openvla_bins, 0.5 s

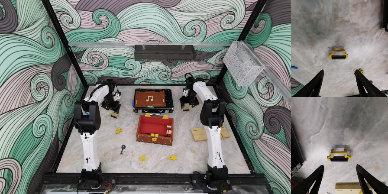R 309 72 1029, 0 66 75, 99 -8 7, 78. L -228 95 968, 1 66 75, 92 28 -26, 74. Camera 871, 0 -65 -76

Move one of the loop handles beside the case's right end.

126 136 137 127 128 128 216 128 128 128 128 128 128 205
